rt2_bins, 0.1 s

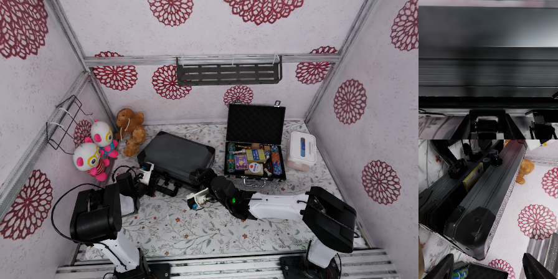R 315 78 144, 75 52 -40, 26 33 91, 76. L 383 303 40, 79 -37 -49, -42 -91 0, 35. Camera -95 71 868, 65 -3 -76, -5 -100 0

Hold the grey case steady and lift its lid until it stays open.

0 129 129 127 127 128 127 46 128 128 128 128 129 128 201
